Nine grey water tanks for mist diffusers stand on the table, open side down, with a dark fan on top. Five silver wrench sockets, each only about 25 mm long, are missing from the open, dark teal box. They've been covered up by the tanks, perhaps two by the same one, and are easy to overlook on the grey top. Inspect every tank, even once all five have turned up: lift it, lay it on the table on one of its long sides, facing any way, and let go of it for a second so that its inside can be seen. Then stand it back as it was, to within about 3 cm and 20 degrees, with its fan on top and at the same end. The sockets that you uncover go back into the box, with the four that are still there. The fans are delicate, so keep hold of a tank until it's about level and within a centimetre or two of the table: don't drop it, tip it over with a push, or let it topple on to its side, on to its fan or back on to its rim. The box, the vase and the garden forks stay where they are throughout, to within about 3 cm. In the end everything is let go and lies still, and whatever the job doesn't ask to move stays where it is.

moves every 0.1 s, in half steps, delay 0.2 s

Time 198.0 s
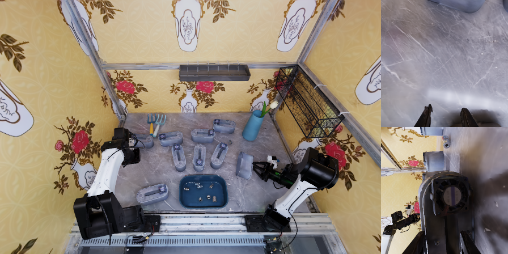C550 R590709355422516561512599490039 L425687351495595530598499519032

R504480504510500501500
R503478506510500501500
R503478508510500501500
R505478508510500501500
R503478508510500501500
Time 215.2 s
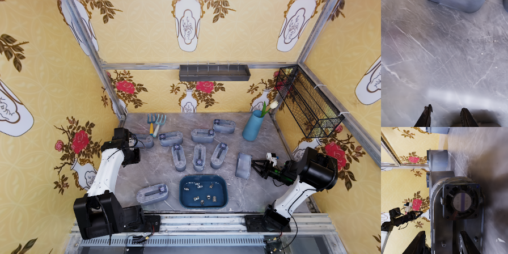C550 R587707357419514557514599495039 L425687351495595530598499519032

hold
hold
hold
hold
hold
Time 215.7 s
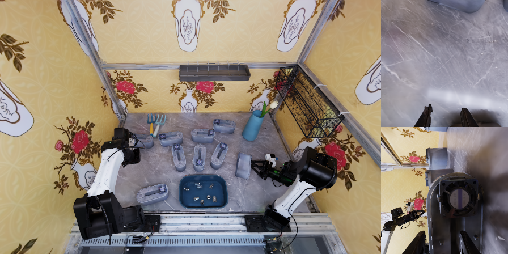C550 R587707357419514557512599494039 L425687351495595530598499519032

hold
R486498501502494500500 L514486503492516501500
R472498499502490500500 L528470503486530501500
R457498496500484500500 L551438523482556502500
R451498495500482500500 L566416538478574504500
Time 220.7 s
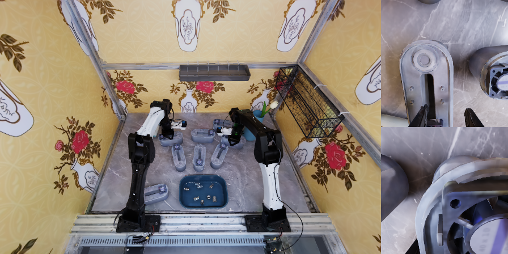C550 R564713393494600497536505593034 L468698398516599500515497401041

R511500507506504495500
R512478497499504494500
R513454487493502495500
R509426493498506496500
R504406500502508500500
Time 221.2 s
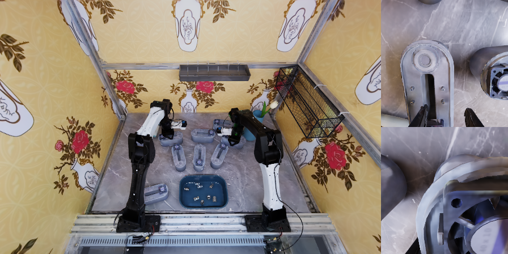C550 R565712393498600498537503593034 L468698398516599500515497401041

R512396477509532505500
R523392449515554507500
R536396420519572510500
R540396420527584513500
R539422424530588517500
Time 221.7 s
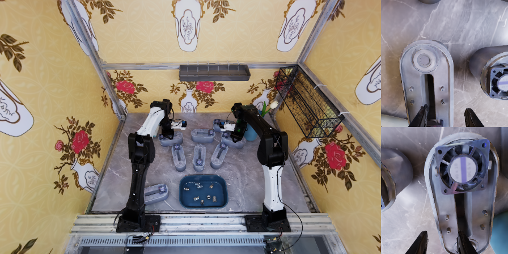C550 R569697388499600504554497584034 L468698398516599499515497401041

R535452426528588519500
R535476424524588520500
R534484422524586522500
R537482424524580522500
R537478424524574520500
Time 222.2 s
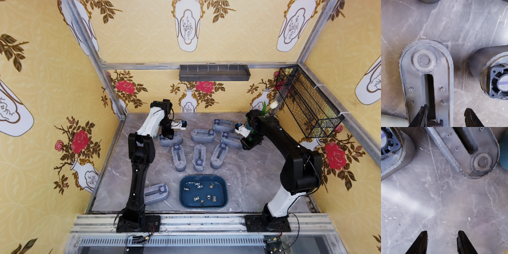C550 R577689368498598518590494544034 L468698398516599499515497401041

R530478439520558516500
R523484447515544513500
R515488466511528509500
R512492477507518507500
R505490491505510506500
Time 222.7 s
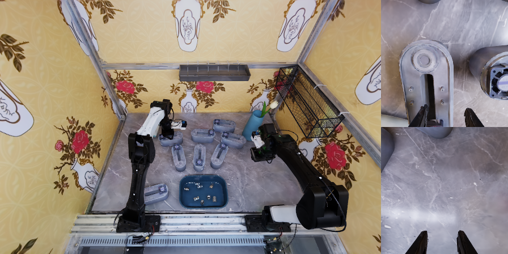C550 R584688353500596528600497509034 L468698398516599499515497401041

R502490500504506504500
R498490502
R496490502
R496490502
R496488502
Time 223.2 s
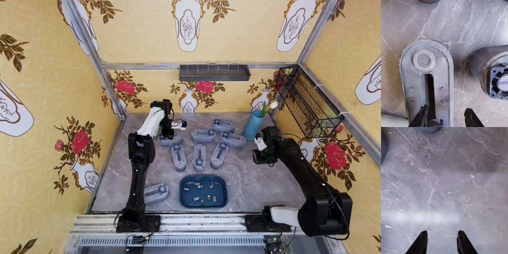C550 R585688352500596528600498505034 L468698398516599499515497401041

R498490502
R496490502
R496494502
R496496502
R498496502
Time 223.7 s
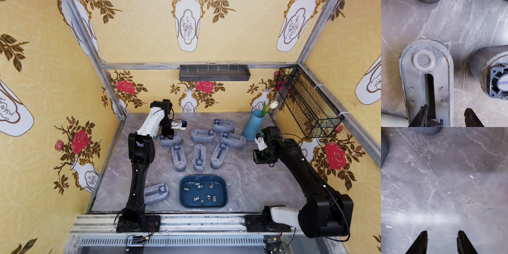C550 R585687352500596530600498504034 L468698398516599500515497401041

R498496502
R498496502
R498496502
R498496502
R498496502
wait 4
L501516508504496498500
L504534516508492497500
L504544516506494497500
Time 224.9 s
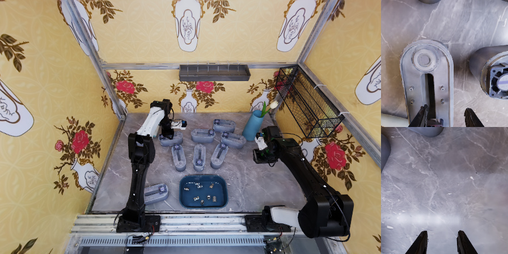C550 R585686352500595530600499504034 L468698398516599500515497401041

L506544518506496497500
L508540519506498497500
L507542513
L507540511
L507542507
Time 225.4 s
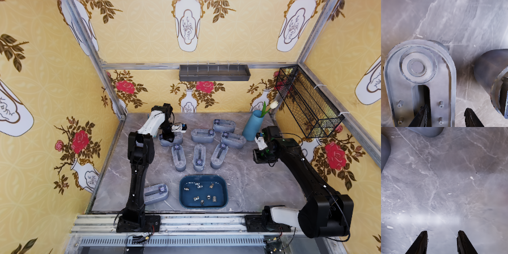C550 R585686352500595530600499504034 L468706398516599500517498401041

L507534505502498500500
L506528503500498500500
L505514506
L503512506
L500512502
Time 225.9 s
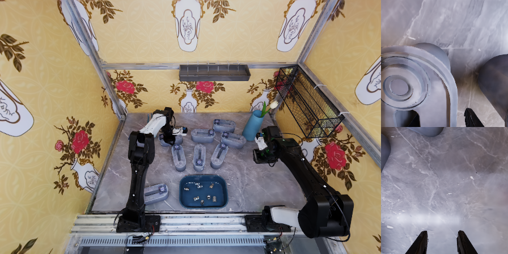C550 R585686352500595530600499504034 L469712397516599501517498401041

L500510502
L500510502498498500460
L500510502498498500460
L498510498498500500478
L498510498498500500478
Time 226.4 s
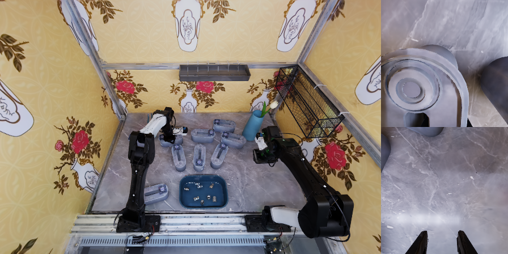C550 R585686352500595530600499504034 L469712398516599501517499401023

L500510498498500500478
L498484482490498499490
L499458466482496500490
L505410467477482486490
L514370478477468472490
L515364488479450454490
L505378487476438442490
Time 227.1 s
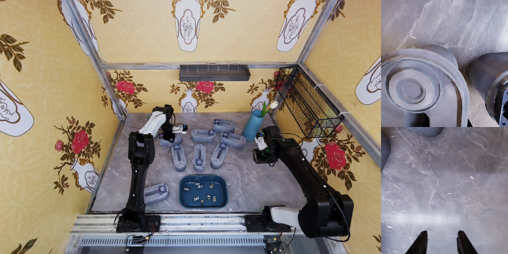C550 R585686352500595530600499504034 L471700397520598499522495403023

L482424464468432437490
L473438454471432435490
L472442439475432434490
L477434448485432433490
L479440456487434433490
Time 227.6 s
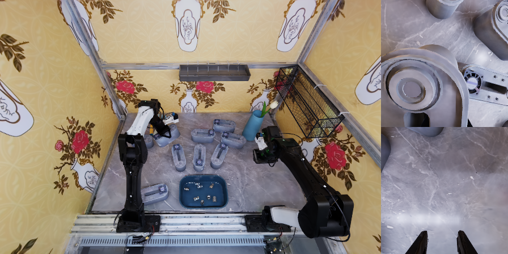C550 R585686352500595530600499504034 L465689388549587495555464425023

L478450460485436431490
L476458460483438429490
L472458459483438429490
L470460461489440429490
L466462465493442426490
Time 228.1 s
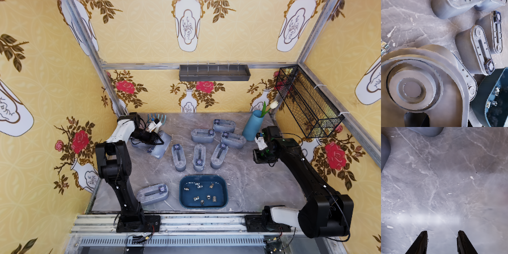C550 R585686352500595530600499504034 L457686374575565510564432463023

L471490475496448424490
L472516483496454422490
L485546495495466428490
L491558507497476432490
L495560515498486444490
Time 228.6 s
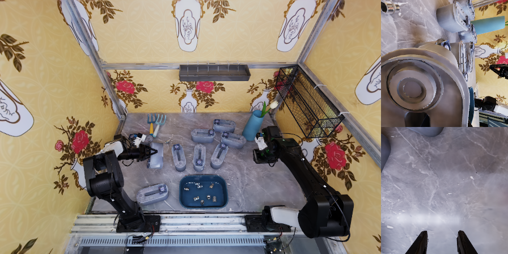C550 R585686352500595530600499504034 L451693363588535533538408497023

L495558513500490456490
L493538511507494471490
L495524509510496483490
L495516507509498489490
L496520500503498492490
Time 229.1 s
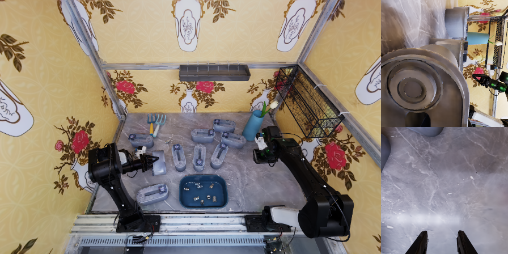C550 R585686352500595530600499504034 L451707363591516538515401506023

L496518498
L496518498
L496516498500498502517
L496516498498498502517
L496516496498498502516
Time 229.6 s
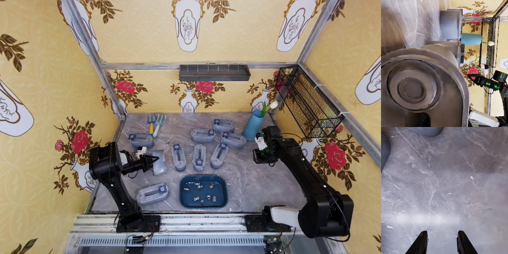C550 R585686352500595530600499504034 L451708364592512538512401504031

L496512498
L496508498
L498510496
L498510496
L481506496498494502500
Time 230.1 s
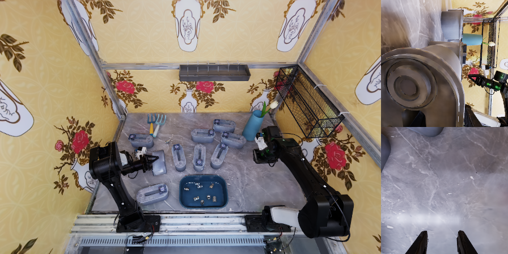C550 R585686352500595530600499504034 L451708364591512539511401504039

L465504495498486502500
L453502497498482504500
L451496497500482504500
L462492502503486506500
L470490503505490506500
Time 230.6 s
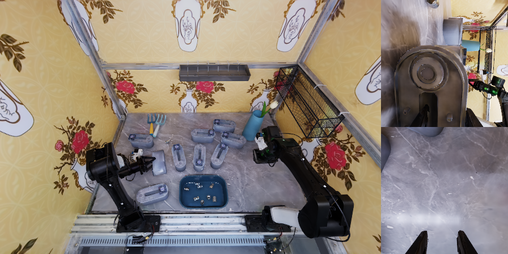C550 R585686352500595530600499504034 L445709363588511547509401507039

L484486502505496506500
L492484505505498506500
L496484504504500504500
L497484506507500505500
L497484506506500503500
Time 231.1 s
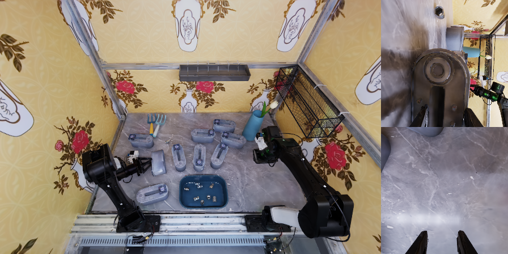C550 R585686352500595530600499504034 L441710362585512551509401508040

L497484506506500503500
L497484506506500503500
L498484504
L498486504
L500490502
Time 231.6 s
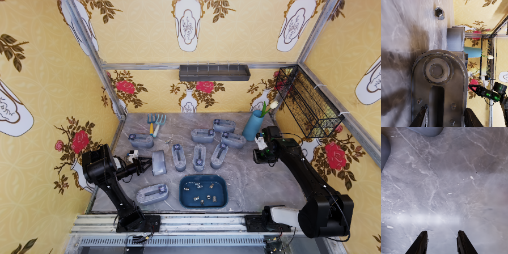C550 R585686352500595530600499504034 L441709362585514551512401507040

L500494502
L500496502
L500496502
L500496502
L500496500
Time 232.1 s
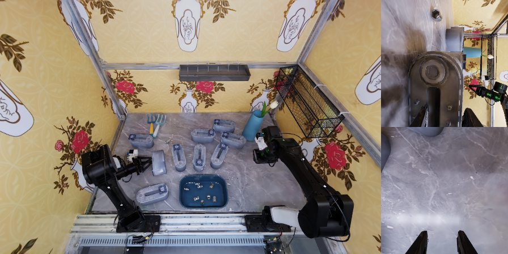C550 R585686352500595530600499504034 L441708363585514551512401506040

L500496500
L500496500
hold
hold
hold
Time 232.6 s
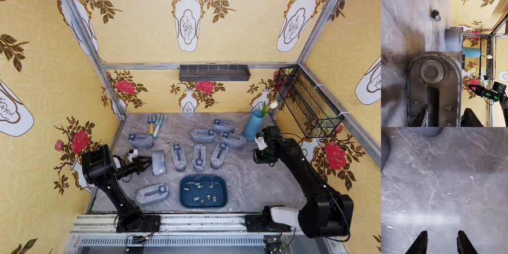C550 R585686352500595530600499504034 L441708363585513551511401506040

hold
hold
hold
L499482494494498499500
L497462488487496495500
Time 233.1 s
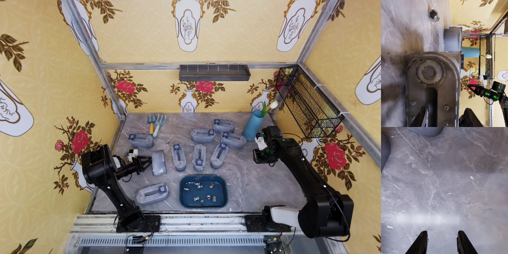C550 R585686352500595530600499504034 L441708363585512551511401505040

L496430484486498505500
L496412480488500517500
L498392478496512545500
L501386474499522566500
L509398487504534576506
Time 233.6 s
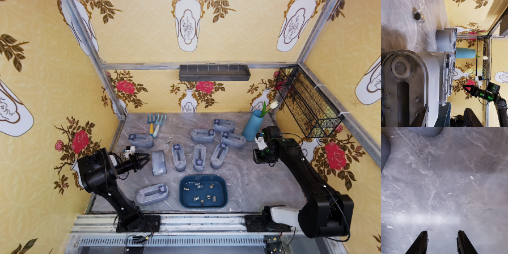C550 R585686352500595530600499504034 L439693362584518552518402505040

L516416496506544578506
L528460515503554574500
L529494529503558572500
L530526539501562568500
L526538542503562568500
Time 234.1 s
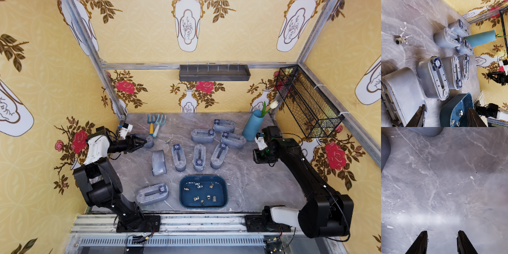C550 R585686352500595530600499504034 L442669371578552534561425475045

L523538544505564568500
L521532544509564565500
L517534551513566565500
L516540555515566567500
L512558555519566566500
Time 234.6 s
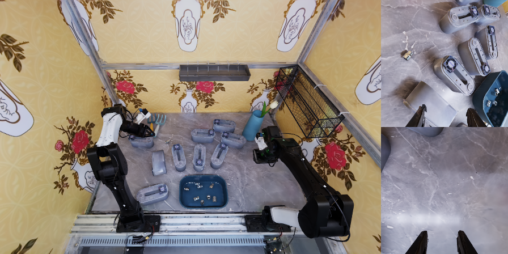C550 R585686352500595530600499504034 L449671383566574514567451444045

L510572555523566568500
L505594552519566568500
L500606556517566569500
L500620556516562563500
L501628552516556559500
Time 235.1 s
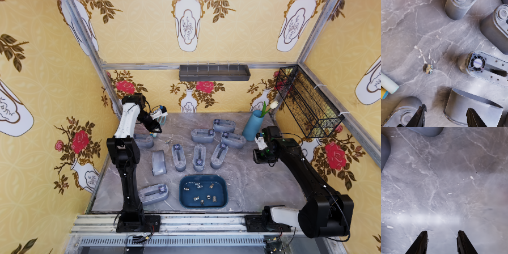C550 R585686352500595530600499504034 L455683397537593505544487411045

L502612540512540543500
L503598532507528531500
L498578518502514520500
L495566507497506514500
L490548501497500512500
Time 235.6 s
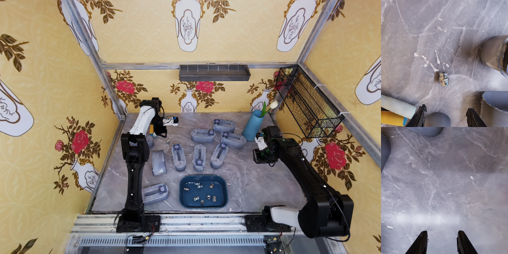C550 R585686352500595530600499504034 L459698401522598503523498403045

L492534503499500510500
L492524505499500510500
L494522503499500510500
L494520503499498510500
L494520503499498510500
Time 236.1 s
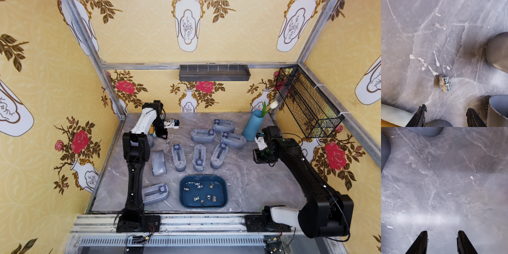C550 R585686352500595530600499504034 L458701401520598502522497403045

L494520501497498508500
L496518498496498504500
L498514498
L500508498
hold
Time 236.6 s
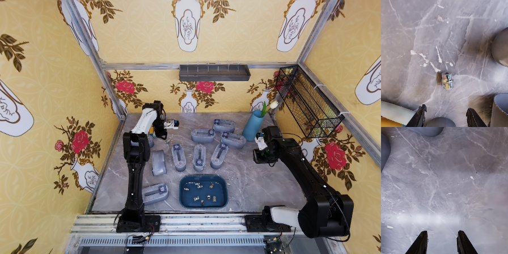C550 R585686352500595530600499504034 L457704402516599502523498403045

hold
hold
L503518510504486500500
L504538522510472499500
L504554516508468499500
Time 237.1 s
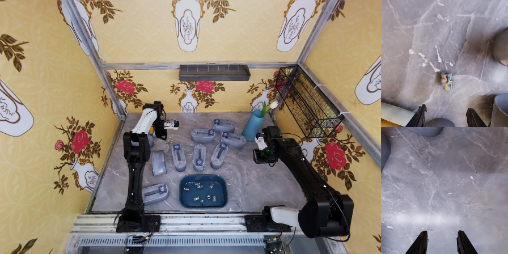C550 R585686352500595530600499504034 L457705402516599502524497403045

L506548516512470499500
L506524519514482499500
L506508521514490499500
L505494526516496498500
L504504518512500499500
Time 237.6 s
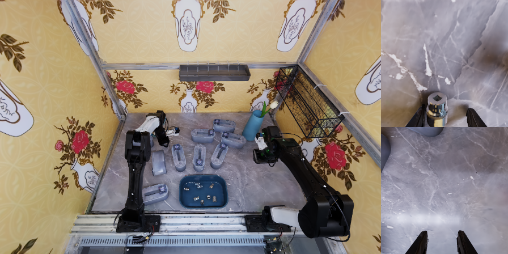C550 R585686352500595530600499504034 L457720399515599500539494408045

L503510512508500499500
L503514508506500499500
L503514508
L503514508
L503514508504502500460
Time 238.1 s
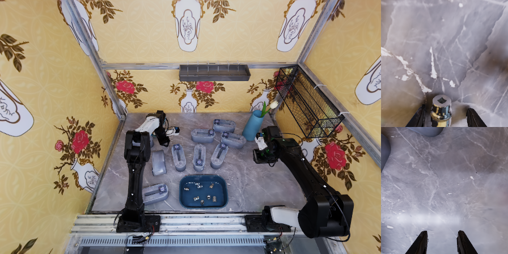C550 R585686352500595530600499504034 L457720400515599502540496408045

L503514508504502500460
L504512500500502498475
L503512494498502498482
L503512494498502498482
L503512494498502498482
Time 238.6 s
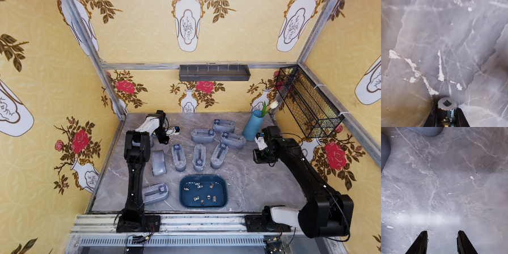C550 R585686352500595530600499504034 L457721401515599505540499408019

L502490480490502499490
L501466466484502502490
L500418460482502502490
L498370460482502500490
L504326478494502499490
L510304483502504498490
L539334448506512497490
L568376413508520497490
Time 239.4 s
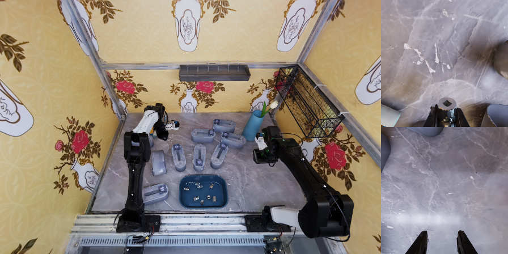C550 R585686352500595530600499504034 L459695402515599506539499408019

L590434358498530498490
L602442351506536497490
L600442355514538495490
L597448362515540492490
L595460370515538492490
